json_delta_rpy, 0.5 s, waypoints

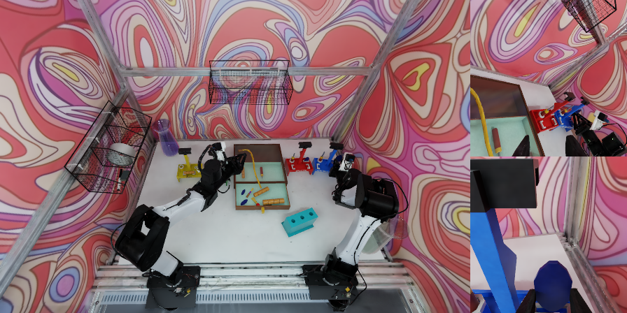R 489 -472 102, 97 -20 -10, -20 -98 0, 28. L 398 33 260, 78 -62 -6, -40 -58 71, 27. Camera -122 58 885, 64 0 -77, -1 -100 -1

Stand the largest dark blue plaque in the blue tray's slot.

{"right": {"position": {"x": 2.3, "y": -0.5, "z": -10.1}, "rotation": {"roll": 0.0, "pitch": 0.6, "yaw": -0.1}, "grip": 0.25}, "left": {"position": {"x": -0.2, "y": 0.0, "z": -0.1}}}
